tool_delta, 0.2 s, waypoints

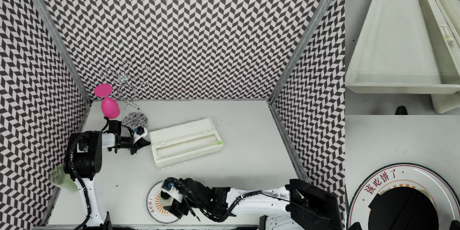R -20 802 234, -70 67 26, 35 0 94, 85. L -135 844 507, 87 45 21, 25 -2 -97, 0. Camera 888, -1 77 64, 100 1 0

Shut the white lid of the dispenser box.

R525499467500513501501 L510491521502499499500
